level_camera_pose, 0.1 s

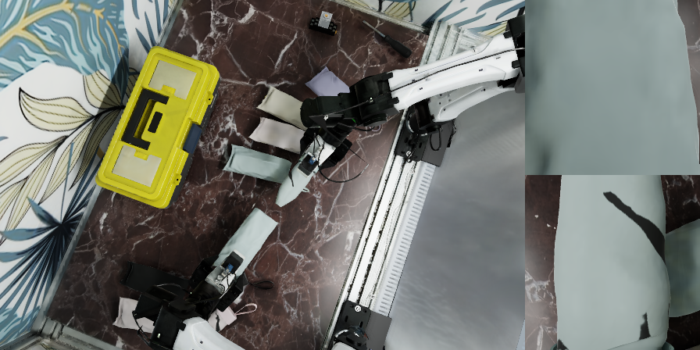R 121 812 130, -33 83 -45, -79 2 61, 52. L -82 820 -126, 38 80 47, 79 -2 -61, 64. Camera 909, 0 99 11, 100 0 0
R530703283467583455421502561052 L480705218538580547579498439064

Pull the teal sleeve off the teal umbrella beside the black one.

R530703282467583456421501562012 L480705218538580547579498439024
